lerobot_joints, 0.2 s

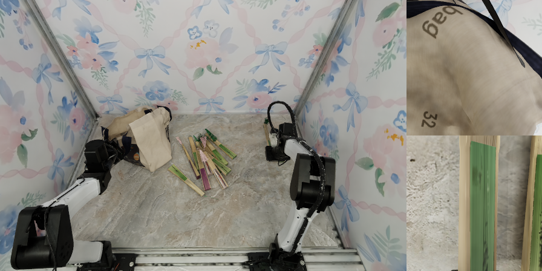R joints -10 111 75 -31 -4 -10, 435 -371 38, 39 1 -92, 1 -100 -1, 23. L joints 3 80 39 22 -4 -117, 426 330 179, 94 10 -33, 25 47 85, 7. Camera -120 -40 889, 63 0 -78, -1 -100 0
{"right_j1.pos": -10.3, "right_j2.pos": 111.1, "right_j3.pos": 74.9, "right_j4.pos": -31.3, "right_j5.pos": -4.4, "right_j6.pos": -10.0, "right_grip.pos": 25, "left_j1.pos": 2.6, "left_j2.pos": 79.9, "left_j3.pos": 39.2, "left_j4.pos": 22.0, "left_j5.pos": -4.2, "left_j6.pos": -117.3, "left_grip.pos": 8}

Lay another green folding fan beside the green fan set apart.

{"right_j1.pos": -11.3, "right_j2.pos": 114.0, "right_j3.pos": 74.3, "right_j4.pos": -27.5, "right_j5.pos": -4.5, "right_j6.pos": -10.5, "right_grip.pos": 0, "left_j1.pos": 2.6, "left_j2.pos": 79.9, "left_j3.pos": 39.2, "left_j4.pos": 22.0, "left_j5.pos": -4.2, "left_j6.pos": -117.3, "left_grip.pos": 0}
